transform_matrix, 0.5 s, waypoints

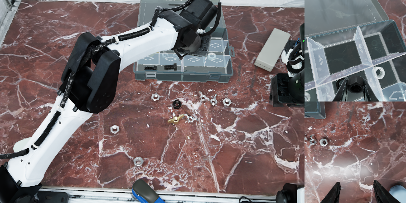R 247 -303 141, 28 -1 -96, 0 -100 1, 49. L 490 -112 51, 54 -27 -79, -28 -95 13, 23. Camera -124 -5 708, 53 3 -85, 5 -100 0
right matrix: 0.959 0.000 0.284 0.247 0.001 -1.000 -0.006 -0.303 0.284 0.006 -0.959 0.141; gripper: 0.049
left matrix: 0.791 -0.282 0.543 0.490 -0.152 -0.950 -0.273 -0.112 0.593 0.133 -0.794 0.051; gripper: 0.023

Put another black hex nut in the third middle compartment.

right matrix: 0.959 -0.001 0.283 0.247 0.001 -1.000 -0.006 -0.303 0.283 0.006 -0.959 0.141; gripper: 0.050
left matrix: 0.791 -0.297 0.535 0.488 -0.163 -0.945 -0.284 -0.113 0.590 0.137 -0.796 0.055; gripper: 0.012
